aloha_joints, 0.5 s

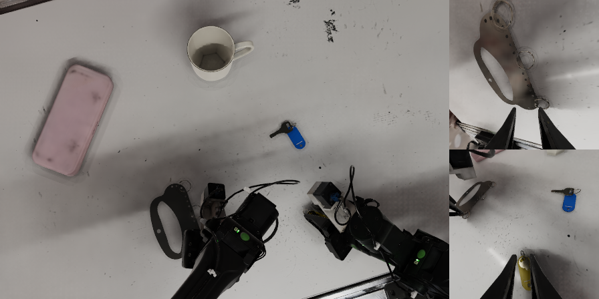R joints 41 63 7 14 -1 13, 195 -121 33, 52 51 -68, 55 -81 -19, 23. L joints -54 107 64 -58 -14 -35, 193 101 30, 9 29 -95, -33 -89 -31, 33. Camera 189 55 1197, 14 -4 -99, -29 -96 0
[-0.943, 1.872, 1.125, -1.004, -0.242, -0.617, 0.36, 0.721, 1.103, 0.120, 0.241, -0.023, 0.226, 0.24]

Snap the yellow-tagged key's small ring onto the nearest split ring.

[-0.943, 1.894, 1.098, -0.950, -0.246, -0.627, 0.37, 0.722, 1.201, 0.092, 0.365, -0.019, 0.228, 0.23]
